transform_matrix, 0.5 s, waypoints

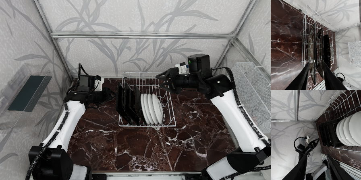R 345 -57 397, 48 73 -49, -20 -45 -87, 48. L 370 182 249, 53 -56 -64, -1 -76 65, 35. Camera -117 65 882, 64 -1 -77, 0 -100 1
right matrix: 0.853 -0.203 0.481 0.345 -0.518 -0.451 0.727 -0.057 0.069 -0.869 -0.489 0.397; gripper: 0.048
left matrix: 0.848 -0.013 0.529 0.370 0.337 -0.757 -0.560 0.182 0.408 0.654 -0.637 0.249; gripper: 0.035

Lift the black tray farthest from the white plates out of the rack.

right matrix: 0.852 -0.202 0.482 0.345 -0.518 -0.450 0.727 -0.057 0.071 -0.870 -0.489 0.397; gripper: 0.047
left matrix: 0.829 -0.012 0.559 0.405 0.356 -0.760 -0.544 0.151 0.432 0.650 -0.626 0.207; gripper: 0.034
